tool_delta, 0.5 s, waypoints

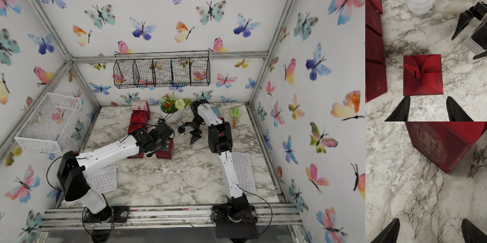R 9 835 545, -44 82 -35, -58 3 82, 81. L -121 716 444, 8 83 56, 99 1 -16, 50. Camera 893, -2 78 63, 100 3 0

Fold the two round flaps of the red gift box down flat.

R500500500500500500501 L506489555500500501485
